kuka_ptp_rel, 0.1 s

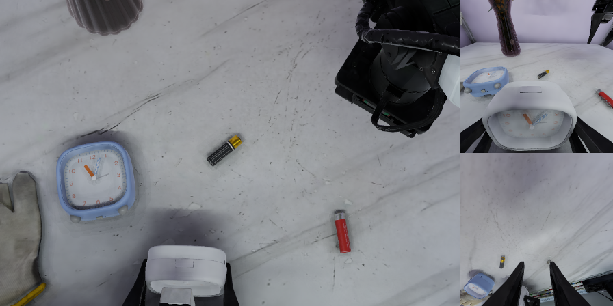R joints 23 111 96 -73 0 53, 340 -152 110, 0 1 -100, -50 -87 -1, 36. L joints -94 108 45 -39 -74 -102, 144 52 58, 96 -1 -27, -1 -100 0, 91. Camera 154 0 753, 19 1 -98, 4 -100 0

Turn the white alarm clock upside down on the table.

R: GRIP(34.8)
L: PTP_REL {A1 0.01, A2 0.84, A3 -0.12, A4 1.12, A5 -0.10, A6 0.00}
L: GRIP(78.1)
